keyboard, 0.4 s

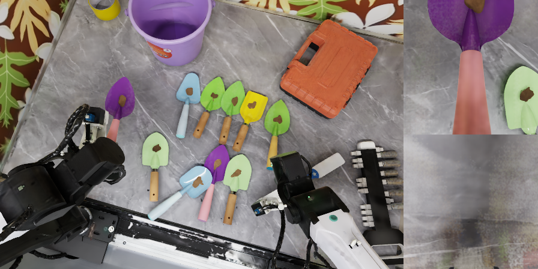R 246 718 23, 31 93 22, -47 -5 88, 22. L -216 606 107, 3 84 55, 99 3 -10, 25. Camera 756, 0 98 22, 100 0 0

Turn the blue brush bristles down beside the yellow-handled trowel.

R> d1 f5 z30 L> x25
